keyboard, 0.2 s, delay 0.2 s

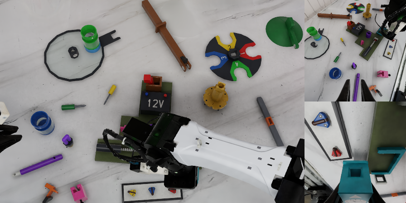R 91 790 168, 27 96 -2, 8 0 100, 36. L -267 629 207, 66 62 42, 54 0 -84, 15. Camera 853, 1 91 41, 100 -1 0

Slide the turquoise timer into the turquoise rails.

R> d1 f6 w2 x36 L> x1
